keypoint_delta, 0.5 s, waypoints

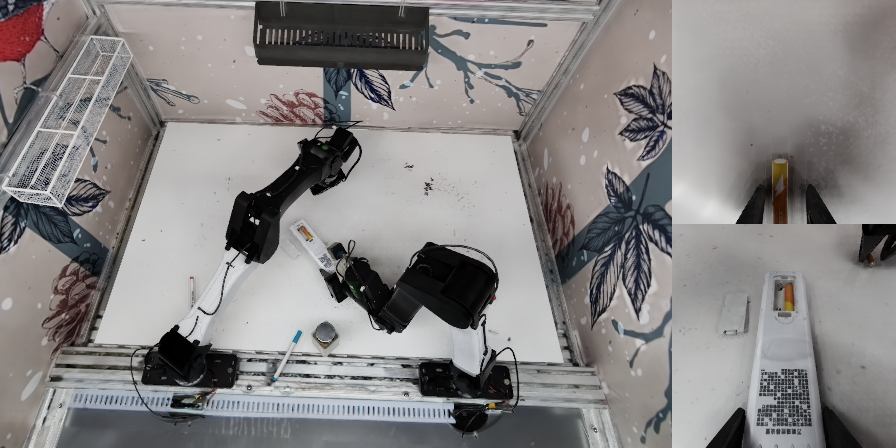R 4 933 399, -53 50 68, 79 0 61, 49. L -29 929 660, -12 91 39, 84 -11 53, 28. Camera 945, 1 87 49, 100 -2 0

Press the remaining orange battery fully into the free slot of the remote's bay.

R507514494530523504493520476 L499511498484504485511499501
